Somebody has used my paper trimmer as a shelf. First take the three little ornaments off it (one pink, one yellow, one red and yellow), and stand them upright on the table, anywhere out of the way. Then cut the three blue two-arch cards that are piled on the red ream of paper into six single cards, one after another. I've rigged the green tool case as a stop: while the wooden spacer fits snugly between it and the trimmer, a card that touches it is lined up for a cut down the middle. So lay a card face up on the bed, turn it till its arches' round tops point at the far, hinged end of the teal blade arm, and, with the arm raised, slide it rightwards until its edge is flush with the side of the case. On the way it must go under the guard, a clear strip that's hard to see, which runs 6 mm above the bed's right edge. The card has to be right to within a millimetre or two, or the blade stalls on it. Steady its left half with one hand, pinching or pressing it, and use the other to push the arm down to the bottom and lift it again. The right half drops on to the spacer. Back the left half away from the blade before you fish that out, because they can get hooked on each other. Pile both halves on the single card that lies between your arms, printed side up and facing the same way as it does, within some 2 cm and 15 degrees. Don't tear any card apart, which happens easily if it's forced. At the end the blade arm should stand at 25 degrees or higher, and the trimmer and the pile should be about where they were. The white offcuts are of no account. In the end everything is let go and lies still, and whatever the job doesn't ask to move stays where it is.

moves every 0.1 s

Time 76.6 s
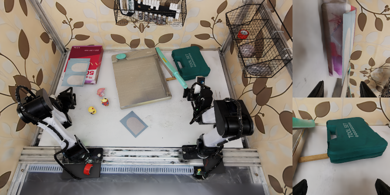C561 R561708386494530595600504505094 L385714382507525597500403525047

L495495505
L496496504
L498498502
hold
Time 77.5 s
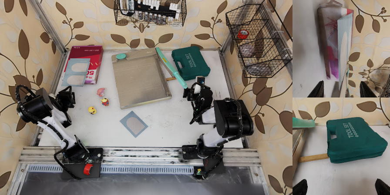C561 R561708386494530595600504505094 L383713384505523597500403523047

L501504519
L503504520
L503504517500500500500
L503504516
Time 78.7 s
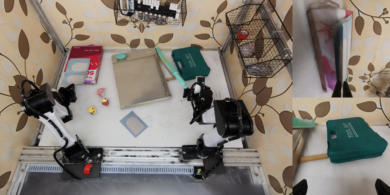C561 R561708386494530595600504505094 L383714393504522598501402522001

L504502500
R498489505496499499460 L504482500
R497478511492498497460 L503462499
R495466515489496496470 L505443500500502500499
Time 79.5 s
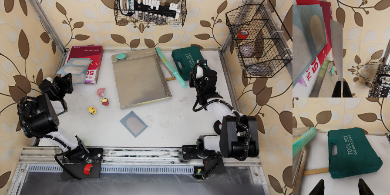C561 R560689394493540591600500508046 L389692395514519597504402519001

R491496493480495495500 L540502501494520500499
R491487493481495495500 L543496503497522503499
R492486494486496496500 L535491503500519504499
R491482493486496496500 L538491502501520505499
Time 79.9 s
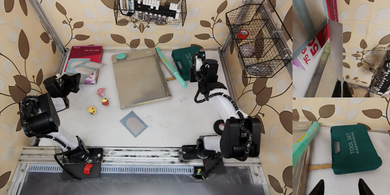C561 R558683395491552585599499511046 L401694396532524592507403523001

R491487490483496495500 L540493501501522504499
R492489491486496496500 L533494501501518504499
R490487491486497495500 L536494501501520504499
R487492486483497494500 L539499500500522504499
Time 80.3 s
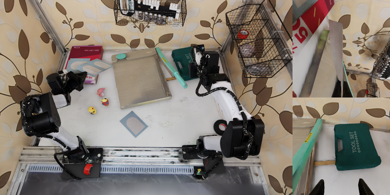C561 R555675394489560579599498515046 L411692397547525585513403521001

R488496488485497495500 L532501499499519503499
R486492486486497495500 L536502499499521502499
R484495481484498494500 L539503498499522502499
R486497484486499495500 L533502498500518502499
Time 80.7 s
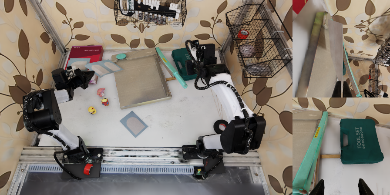C561 R549670392488569572598496520046 L422692399562526574518404519001

R483495482486499495500 L537503497500520502499
R484497479485500494500 L538505496499522502499
R485498482487501495500 L531504498500519502499
R484499479486501495500 L536504496500521501499
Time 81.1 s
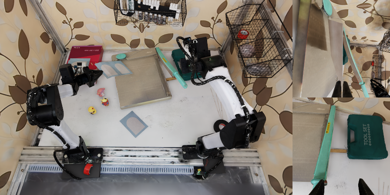C561 R542666388488575565597494524046 L433694399574528561523404516001

R485502475485501494500 L538506494499522501499
R488502479487501494500 L533504495499519500499
R488504477487501494500 L537505494499520500499
R490507474486502493500 L538507492499521499499
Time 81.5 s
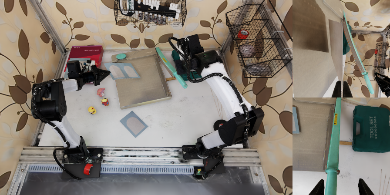C561 R536665383490582556596493527046 L444695400584529546526404513001

R491506477488502494500 L534506494499519499499
R491507476488501494500 L535512493498518501499
R493508476487502493500 L534517493498517503499
R493507478488501493500 L532518494498516503499
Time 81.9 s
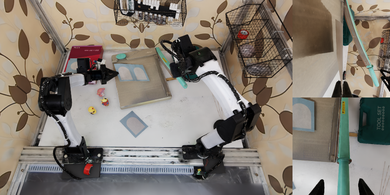C561 R531666377493588548595492529046 L455699400590532531530405510001

R497506484491502494500 L527523494497512506499
R503505488494502495500 L519525494496507507499
R506503493496503496500 L513525496497504509499
R504501495498502497500 L507518498498502507499
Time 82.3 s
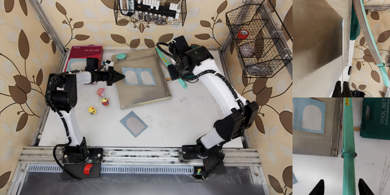C561 R531668374495590543595491530046 L462706399590538522537408510001

R503500496498502497500 L505517500499501507499
R503500497498502498500 L503515501499501506499
R502500497 L504515501499501506499
R502502498 L504514500499501506499
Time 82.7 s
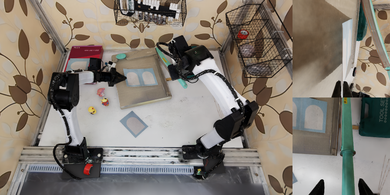C561 R531667373497591542595490528046 L464710399588543521542410511001

R501502499 L504512499499500506499
L503511500499500505499
L503511500499501505499
L503512501498501505499
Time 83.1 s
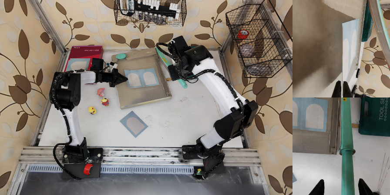C561 R532668373498591541595490528046 L465713400585548521546412512001

L502509500498501504499
L501506498
L499504497
L499503498
